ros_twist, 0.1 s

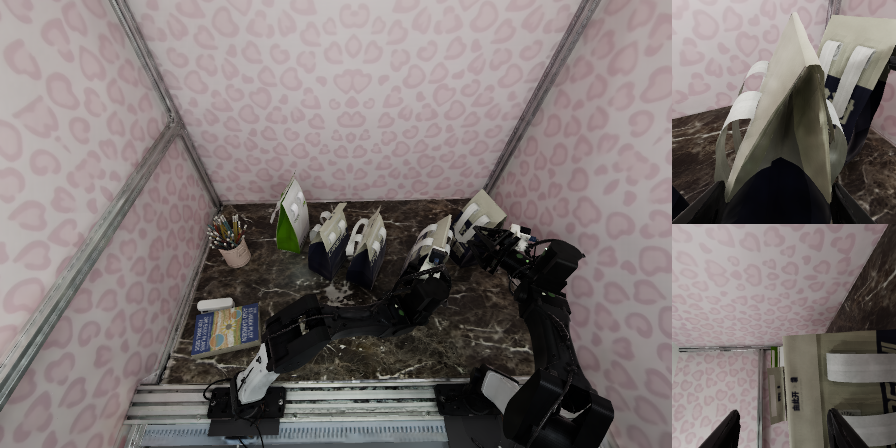R 330 -308 294, 80 59 -8, -5 -7 -100, 53. L 306 -205 208, 89 -42 -19, -43 -90 -2, 65. Camera -110 57 893, 64 0 -77, -1 -100 -1

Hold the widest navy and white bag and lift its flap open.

right_twist: {linear: {x: 0.000, y: 0.000, z: 0.000}, angular: {x: 0.00, y: 0.00, z: 0.00}}
right_gripper: {position: 0.054}
left_twist: {linear: {x: 0.010, y: -0.021, z: 0.012}, angular: {x: 0.00, y: 0.00, z: 0.00}}
left_gripper: {position: 0.054}
